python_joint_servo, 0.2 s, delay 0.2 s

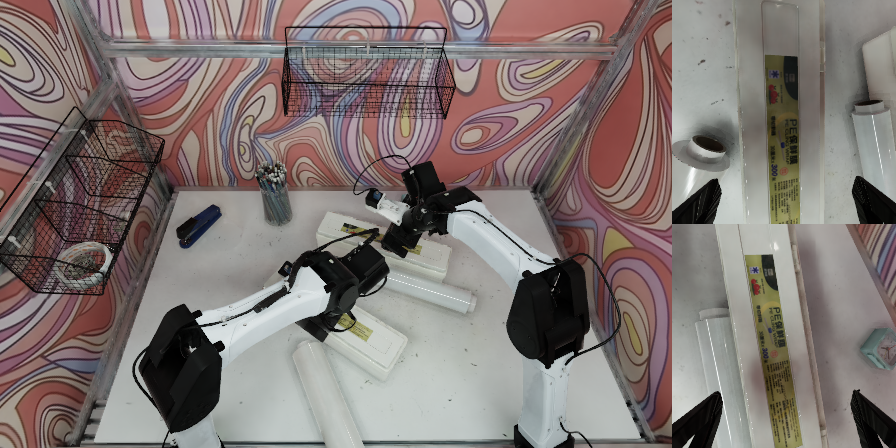R joints 23 118 105 -46 -6 -38, 472 -84 147, 44 30 -85, 83 -49 25, 94. L joints -50 100 83 -64 -24 -105, 281 80 133, 39 15 -91, 79 -56 25, 94. Camera -114 56 880, 64 0 -77, 0 -100 0
right.servo_j([0.404, 2.061, 1.838, -0.803, -0.101, -0.668])
right.gripper.move(0.094)
left.servo_j([-0.867, 1.746, 1.442, -1.110, -0.416, -1.825])
left.gripper.move(0.094)

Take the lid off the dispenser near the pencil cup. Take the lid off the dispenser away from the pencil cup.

right.servo_j([0.437, 2.205, 2.059, -0.996, -0.088, -0.732])
left.servo_j([-0.875, 1.758, 1.459, -1.165, -0.412, -1.851])
